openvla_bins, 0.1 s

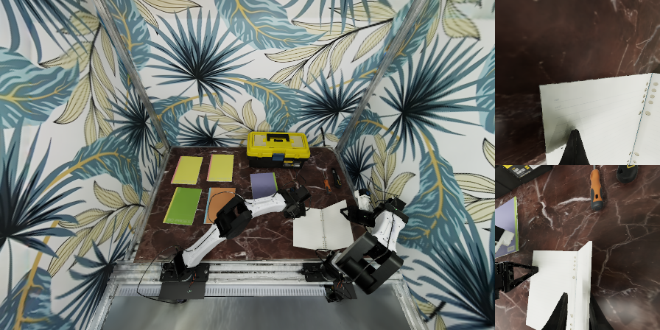R 439 213 833, -30 3 95, 90 33 27, 21. L 262 255 941, 46 49 75, 89 -19 -42, 0. Camera 906, 1 -63 -78

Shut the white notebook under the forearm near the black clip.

126 129 128 127 128 127 43 128 128 128 128 128 128 0
